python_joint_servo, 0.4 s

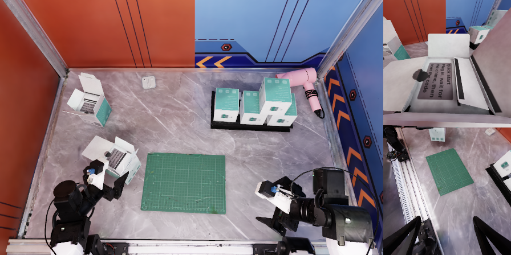R joints -4 46 57 -84 -37 -64, 134 -214 210, 27 58 -77, 91 -42 0, 93. L joints 9 34 10 -2 33 14, 254 249 125, 83 -43 -37, -46 -89 1, 81. Camera 6 -14 950, 44 1 -90, 1 -100 -1
right.servo_j([-0.077, 0.811, 0.986, -1.467, -0.648, -1.122])
right.gripper.move(0.093)
left.servo_j([0.150, 0.592, 0.177, -0.039, 0.573, 0.245])
left.gripper.move(0.081)

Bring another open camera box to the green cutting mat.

right.gripper.move(0.094)
left.servo_j([0.073, 0.800, 0.234, 0.106, 0.895, 0.446])
left.gripper.move(0.075)
